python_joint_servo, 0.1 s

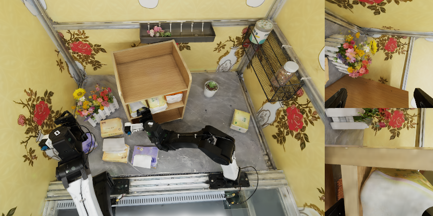R joints 63 117 67 38 37 -83, 344 136 183, 89 43 -16, 14 6 99, 76. L joints 22 34 53 -39 0 -90, 225 400 333, 86 37 -36, 33 14 93, 88. Camera -107 47 977, 51 -3 -86, -5 -100 0
right.servo_j([1.100, 2.034, 1.177, 0.657, 0.640, -1.443])
right.gripper.move(0.076)
left.servo_j([0.388, 0.599, 0.924, -0.684, -0.004, -1.572])
left.gripper.move(0.088)

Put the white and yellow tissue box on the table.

right.servo_j([1.130, 2.030, 1.130, 0.624, 0.640, -1.417])
right.gripper.move(0.072)
left.gripper.move(0.089)
